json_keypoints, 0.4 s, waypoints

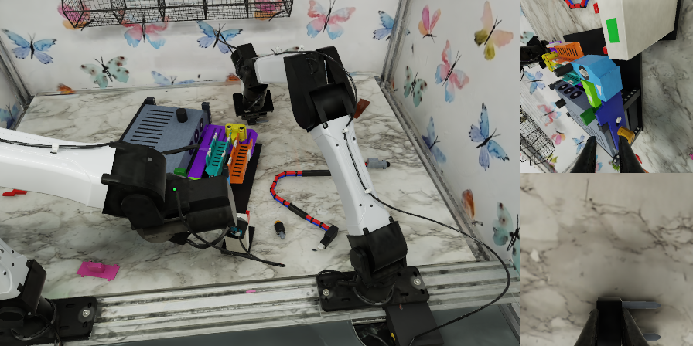R 556 -122 18, 46 6 -88, 12 -99 0, 23. L 130 24 165, 72 -7 -69, -62 38 -69, 22. Camera -307 -70 685, 69 -6 -72, -10 -100 -1
{"right": {"points": [500.4, -128.6, 124.0, 553.5, -100.8, 17.9, 558.4, -143.0, 17.9]}, "left": {"points": [43.1, 32.8, 247.5, 117.0, 32.3, 150.7, 143.0, 16.3, 179.8]}}

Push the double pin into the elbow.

{"right": {"points": [485.1, -134.7, 170.2, 528.9, -109.5, 60.9, 532.4, -129.2, 59.6]}, "left": {"points": [63.3, 27.1, 247.0, 123.8, 15.0, 141.3, 158.7, 7.2, 173.0]}}
